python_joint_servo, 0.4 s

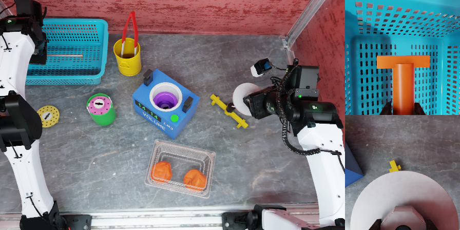R joints -3 77 69 -47 -15 -19, 345 -279 206, 56 22 -80, 37 -93 0, 36. L joints 6 138 135 -63 -21 -85, 545 419 123, 31 39 -86, 94 2 35, 18. Camera 13 2 851, 39 -6 -92, -2 -100 6
right.servo_j([-0.050, 1.336, 1.196, -0.821, -0.266, -0.329])
right.gripper.move(0.036)
left.servo_j([0.101, 2.410, 2.350, -1.106, -0.360, -1.491])
left.gripper.move(0.018)

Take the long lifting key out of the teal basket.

right.gripper.move(0.026)
left.servo_j([0.104, 2.345, 2.331, -1.109, -0.380, -1.488])
left.gripper.move(0.000)
